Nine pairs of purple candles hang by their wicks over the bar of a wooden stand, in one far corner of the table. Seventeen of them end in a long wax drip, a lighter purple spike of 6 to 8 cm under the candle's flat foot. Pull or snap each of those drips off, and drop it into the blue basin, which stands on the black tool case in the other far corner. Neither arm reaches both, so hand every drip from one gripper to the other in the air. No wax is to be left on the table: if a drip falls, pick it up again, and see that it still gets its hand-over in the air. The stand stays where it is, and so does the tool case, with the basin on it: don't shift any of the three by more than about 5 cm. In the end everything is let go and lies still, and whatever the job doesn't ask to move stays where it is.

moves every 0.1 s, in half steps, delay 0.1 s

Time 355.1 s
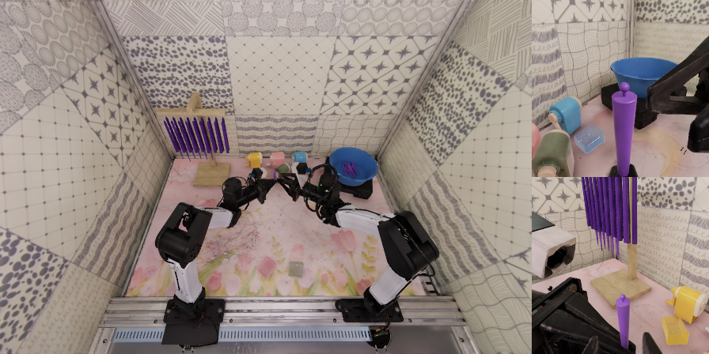C551 R511660380416503554554501584027 L509671384584501555555498416004

R457484533506502501500
R467486531507502503500
R484486521504502501500
R493484516504502501500
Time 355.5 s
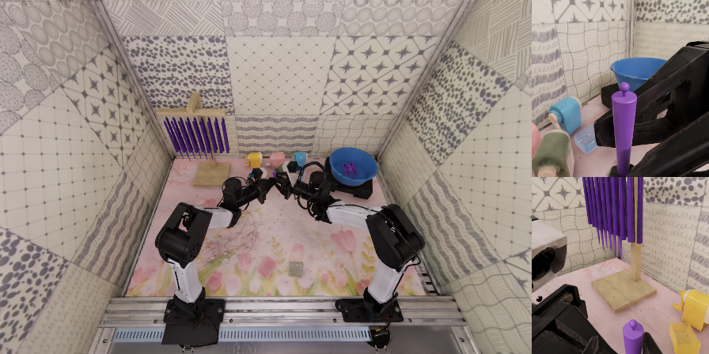C551 R505662384415503553553501585027 L509671384584501555555498416004

R498478509506502501500
R498478509506502501500
R498478509504502501500
R497482507
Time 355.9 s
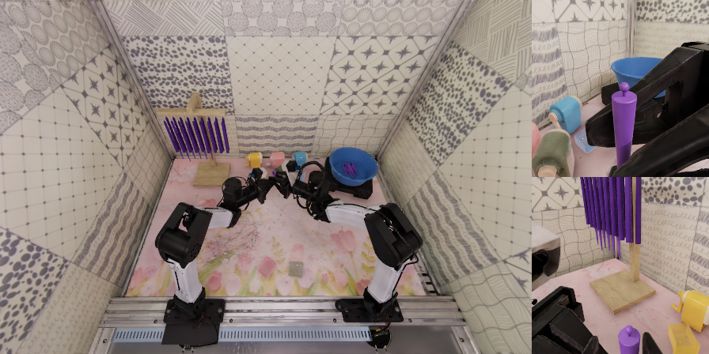C551 R504661385416502553553501584027 L509671384584501555555498416004

R499490504
hold
R500502500500500500472
R500500498502500500472
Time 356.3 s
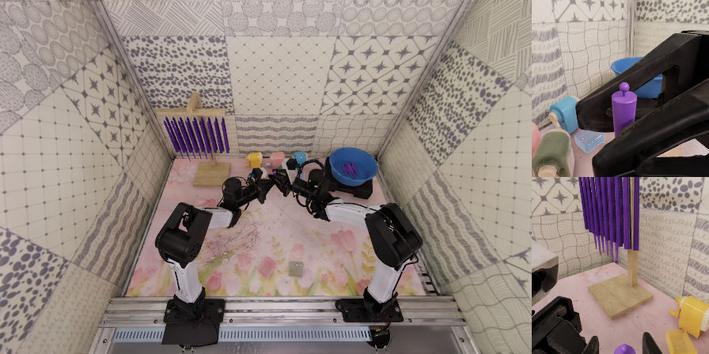C551 R504660386416501554554500584019 L509671384584501555555498416004

R500500498502500500489
R497500496502498500493
R497500496502498500493
R497500496502498500493
L498502500500498500519
L498502498500498500519
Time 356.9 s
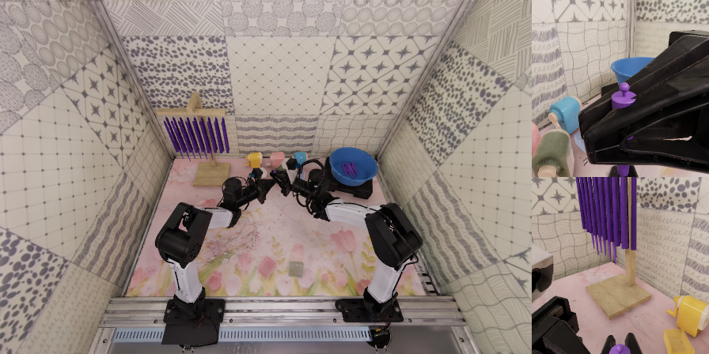C551 R504660386416502555555500584008 L509671384584501555555498416005

R520500508 L479502496500496500515
R543500522 L460504492498494502500
R585498541498506500493 L424508498498484502500
R623496556496514499493 L396496510502472500500
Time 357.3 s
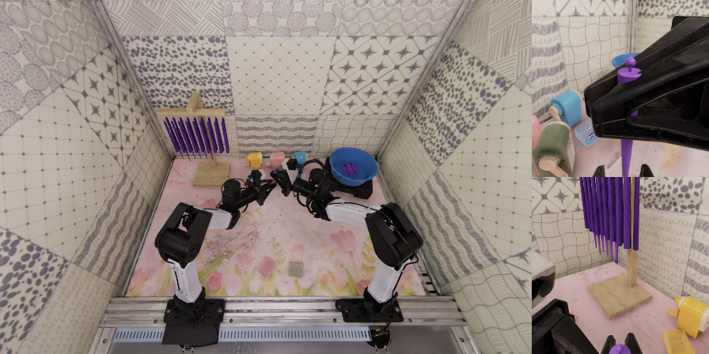C551 R506660387416501554554499584008 L506674383583504556556497417021

R650496561491526498493 L375486526508458498500
R659496555489532496493 L367482540510448498500
R664492546487538494493 L367484552510440500500
R665488541486542492493 L369488560510436500500
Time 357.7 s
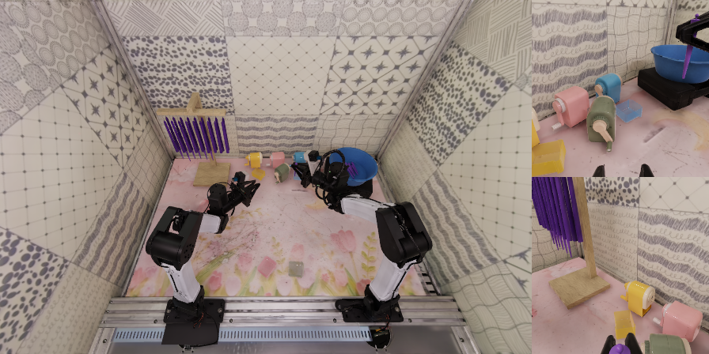C551 R530660399425504567567500575008 L488678387570505572572496431021

R667494543484546493493 L372488565510434500500
R670502547482550491493 L372494567508434500500
R675504550480554492493 L368508574504432499500
R677498553482556491493 L365514581502430500500
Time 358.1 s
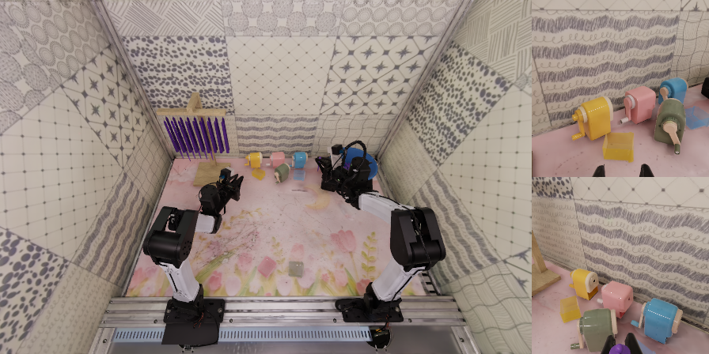C551 R556661407443512581582502558008 L470678397544503590590499456021

R680492555486554492493 L363508592504432499500
R680496555486552492493 L361500594506436501500
R665512552486546492493 L374498585506452501500
R650532548483540495493 L388500575504466499500
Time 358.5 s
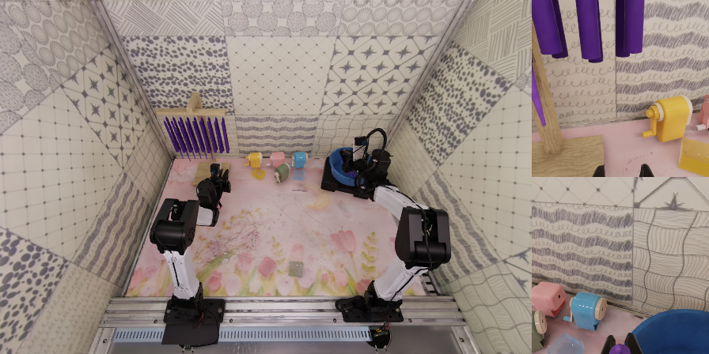C551 R583658416467517593594500534008 L451682410514504599599500486021

R614538533483528497493 L419502554504480499500
R586530524487520498493 L445502541502490500500
R553516510492512500493 L472504524
R529504505496508501493 L487500515
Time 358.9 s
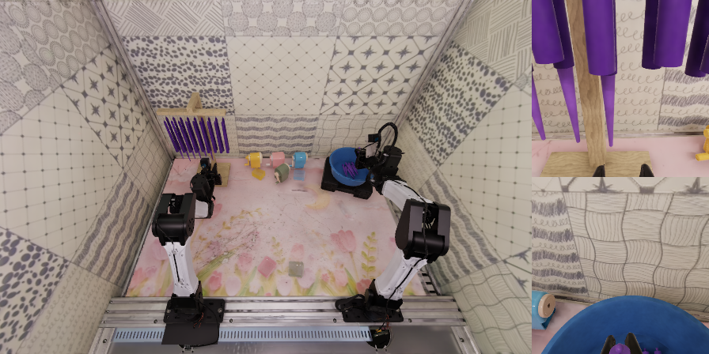C551 R599662422480524595598499521008 L438683419502501600600500498021

R518502501496506501493 L493498507
R516500501 L495500507
R516500501 L495500507
R516498501 L493500507
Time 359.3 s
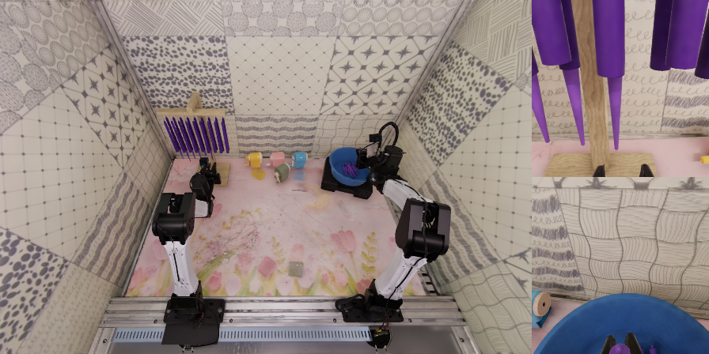C551 R600663422480525595598499520008 L437683419502501600600500498021

R515500501 L495500505
R512500500 L494502503
R506502501 L498504500
hold
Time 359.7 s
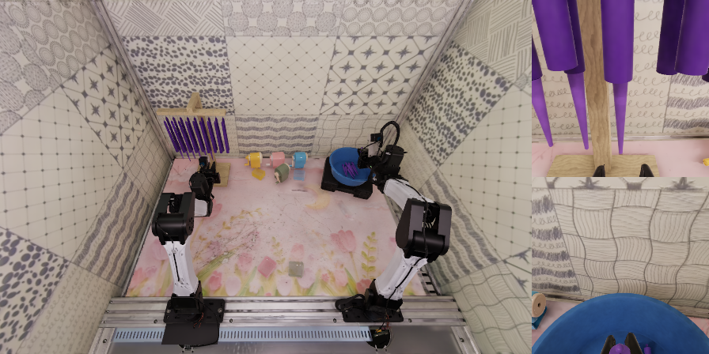C551 R602662422482526595598499518008 L437683420501502600600500499021

hold
hold
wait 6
R499518504494500499493 L499504518
R498538509487500498493 L497508537
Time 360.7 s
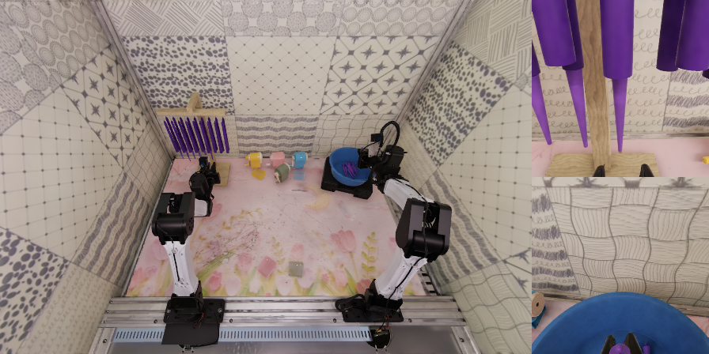C551 R602663422483526595598500518008 L437683420502502600600500498021

R497568515473500495493 L497510549
R497592515460500492493 L499514549
R496598513457498490493 L499512529
R491598506457498490493 L500510512
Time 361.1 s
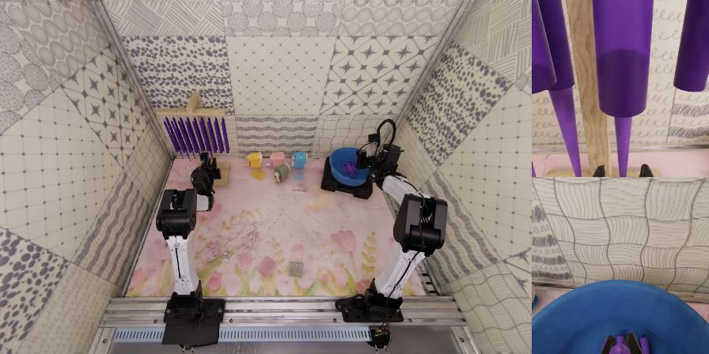C551 R604671426484536592599501516008 L436684428502500600600500498021

R487576498470496492493 L500508500
R488554492480496494493 L500506500
R490532490489496496515 L500506500496500501496
R493516493495496497515
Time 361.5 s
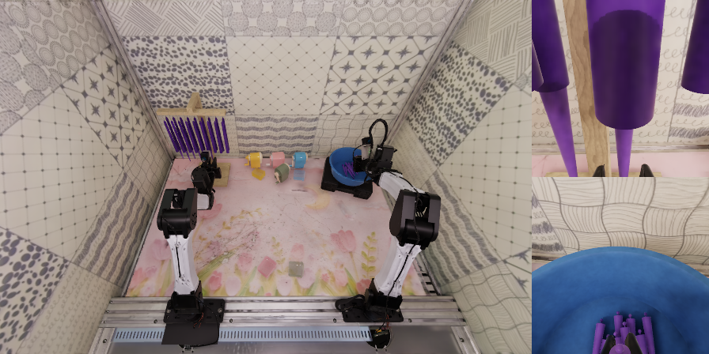C551 R604681427485549586599501516009 L436684429502501600600500498021

R491512496497496496512 L500502500498500500480
R491508496 L500498500500500500482
R484494491497496496506 L500496500502500500494
R475478487497496496506 L500496500
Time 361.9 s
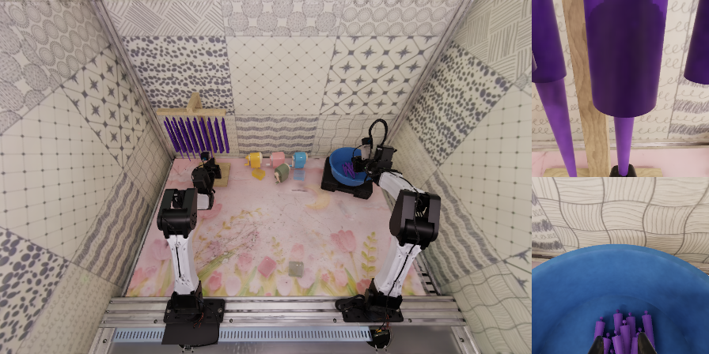C551 R604681427486550585599501516023 L436685429502503600600500498003

R454456472 L500506500
R433430460 L500516500
R409406440508490498500 L501522485
R394398425515484503500 L503530471
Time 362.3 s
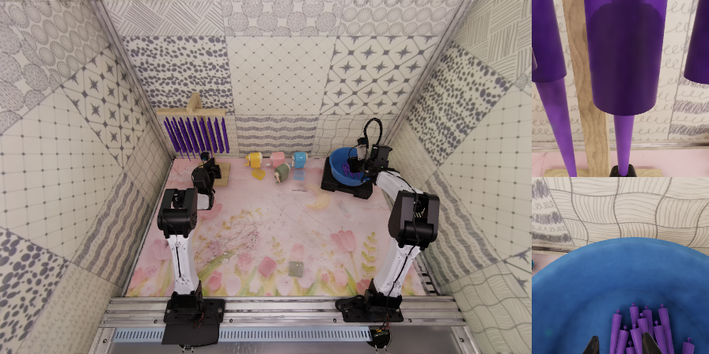C551 R597679424484553584598501518027 L436685429502502600600500498003

R385418412516476509500 L516530434
R383440413519468513500 L528528403
R378454416521460516500 L562516380492516500498
R370454417528454519500 L591460379506530499498
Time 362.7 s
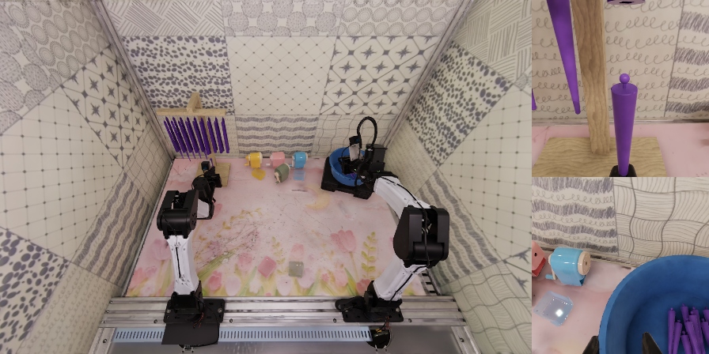C551 R580668413473546585596502529027 L438695418502508600600500498003

R362448419532450520500 L622410395518546499498
R358440418539446523500 L641398406522558498498
R358438418541444523500 L651414418516566497498
R358440418541444525500 L656434421510570498498
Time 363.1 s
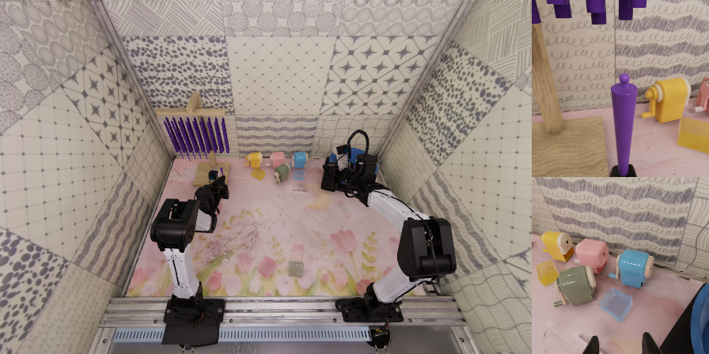C551 R560666401451535580586507550027 L454687403523506597597499477003

R358442418541446523500 L659448426506572499498
R358444418541446523500 L663458428502574500498
R360446419539452521500 L666464433498574500498
R365454424535456522500 L667456439500572502498
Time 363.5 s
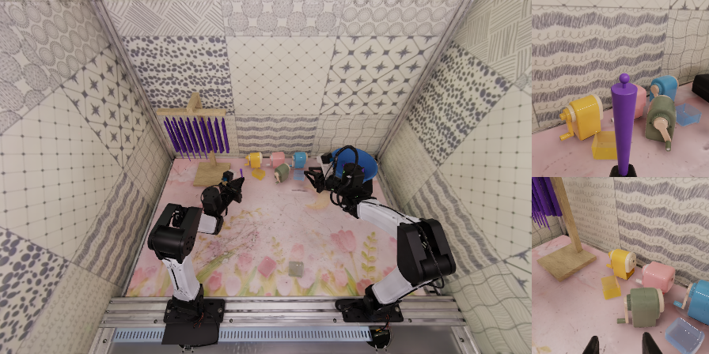C551 R538662391429517568570506571027 L478680394556502583583498444003

R382470439526466517500 L653450448502560500498
R399488450519476513500 L637452451502550500498
R428496465511486506500 L600466460500536502498
R448494475509494504500 L574476471500526502498
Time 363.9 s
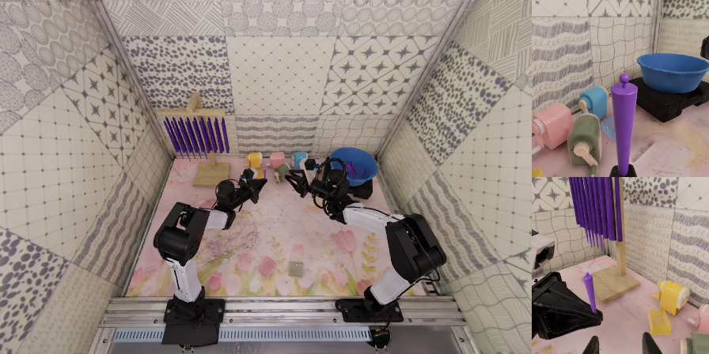C551 R518658382417504555555501583027 L502674387578501562562498422003

R475494488505500503500 L541486482500514502498
R491492498 L520492488500508502498
R498492500 L510496490
R500492498 L509496492
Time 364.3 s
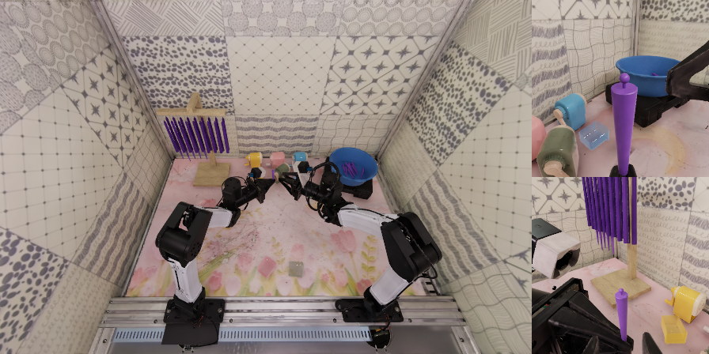C551 R514658380416503553554501584027 L508672385583502556557497418003

R500492498 L509492492
R497492496 L507492493
R497494496 L507490493
R497496496 L505490495
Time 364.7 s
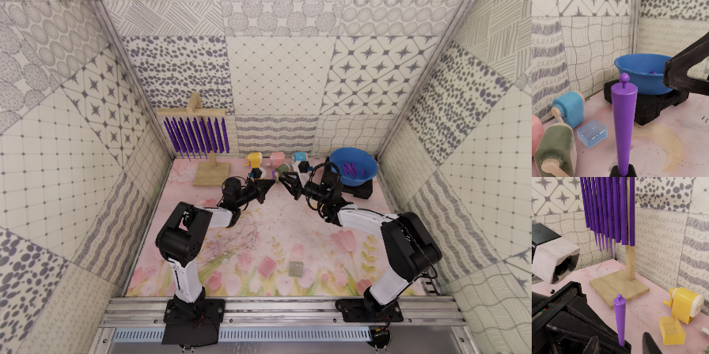C551 R514658380416502554554501584027 L508673385583503556556497417003

R499498496 L503490495
L502490498
L500490498
L500490500
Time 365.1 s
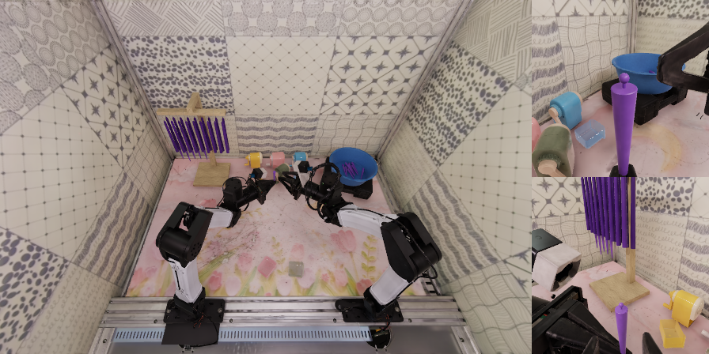C551 R513657380416501554554500584027 L509673385583503555555497417003

L500490500
L500492500
hold
hold
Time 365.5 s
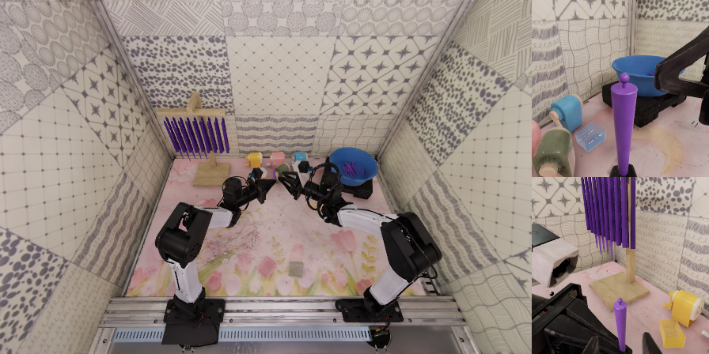C551 R513657380416501554554500584027 L509672384583502555555498417003

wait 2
R489500504
R478498510
R461498522
R452500536
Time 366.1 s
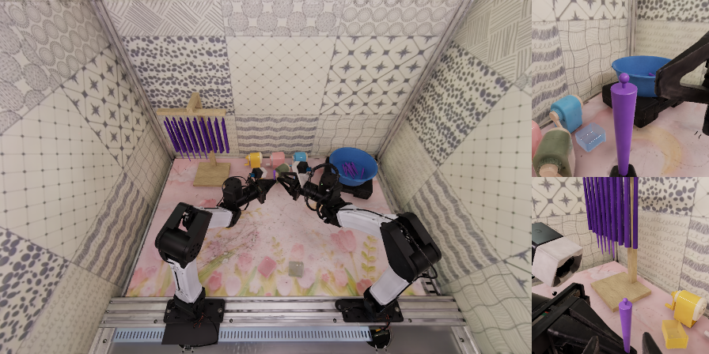C551 R512657380416501554554500584027 L509671384583502555555498417003

R457506539
R466514535
R482512524
R489508518
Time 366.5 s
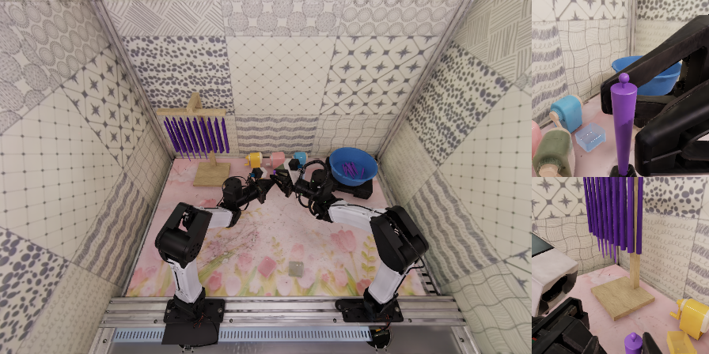C551 R505657383415500553553500585027 L509671384583502555555498417003

R494502513
R494502513
R494502511
R494502511
